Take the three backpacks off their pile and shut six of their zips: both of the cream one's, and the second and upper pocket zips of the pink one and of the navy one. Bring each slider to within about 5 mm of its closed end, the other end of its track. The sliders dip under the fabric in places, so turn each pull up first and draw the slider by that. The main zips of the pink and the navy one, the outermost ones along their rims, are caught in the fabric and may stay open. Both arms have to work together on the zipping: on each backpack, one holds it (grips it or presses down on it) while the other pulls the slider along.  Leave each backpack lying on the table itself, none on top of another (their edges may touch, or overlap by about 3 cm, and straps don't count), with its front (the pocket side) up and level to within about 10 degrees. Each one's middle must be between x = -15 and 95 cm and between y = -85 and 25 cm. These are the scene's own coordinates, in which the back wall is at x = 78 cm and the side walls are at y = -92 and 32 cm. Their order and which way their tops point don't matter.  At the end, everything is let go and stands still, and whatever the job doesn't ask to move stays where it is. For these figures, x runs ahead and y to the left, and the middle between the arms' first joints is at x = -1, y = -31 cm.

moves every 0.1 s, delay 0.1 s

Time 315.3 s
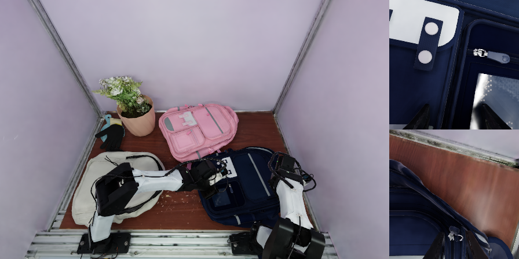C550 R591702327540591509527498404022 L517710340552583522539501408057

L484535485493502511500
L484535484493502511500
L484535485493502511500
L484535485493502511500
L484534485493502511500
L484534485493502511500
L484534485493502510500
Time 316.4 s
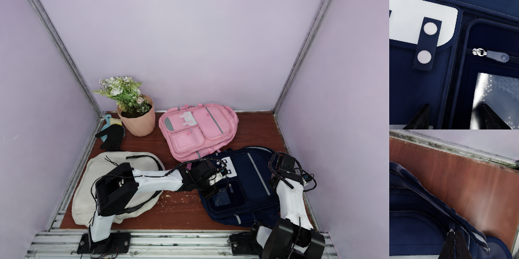C550 R591702327540591510526499404000 L517710341552583522539501408057

L484535484493502511500
L484535484493502511500
L484535484493502511500
L484534484493502511500
L484535484493502511500
L484534484493502511500
L484534485493502511500
L484534484493502511500
L484534485493502510500
L484534485493502510500
R500500500500500500521 L484534484493502510500
R500499500500500500521 L484535484493502511500
R500488499497500505516 L484535484493502511500
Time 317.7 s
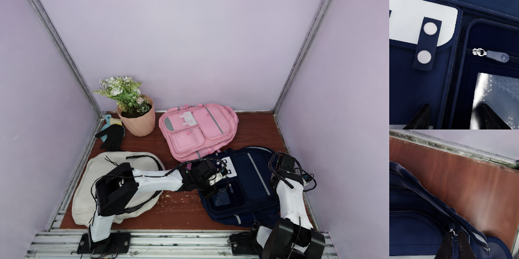C550 R591702327540591510526499404013 L517710341552583522539501408057

R500478499494500510500 L484535484493502511500
R500479500492501517500 L484535484493502511500
R499486498491501521500 L484535484493502511500
R494497493489500526500 L484535484493502511500
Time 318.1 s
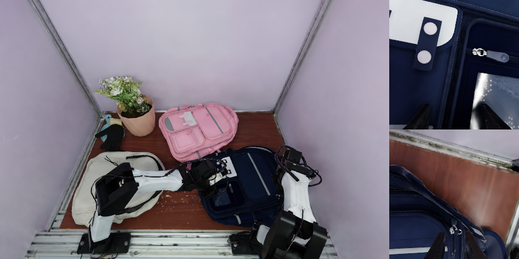C550 R593697329533594505524497403021 L517710341552583522539501408057

R490501491490499529500 L484535484493502511500
R490498495493500530500 L484535484493502511500
R490496498496501530500 L484534484493502511500
R490494500498502531500 L484535484493502511500
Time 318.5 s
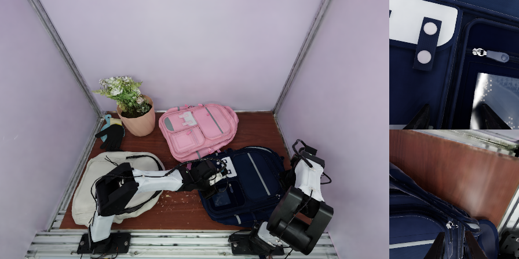C550 R593697327508600495522493403021 L517710341552583522539501408057

R491493500500502531500 L484534484493502511500
R490492499500501523500 L484534485493502510500
R488493498501499515500 L484534485493502510500
R487493498501498509500 L484534485493502511500
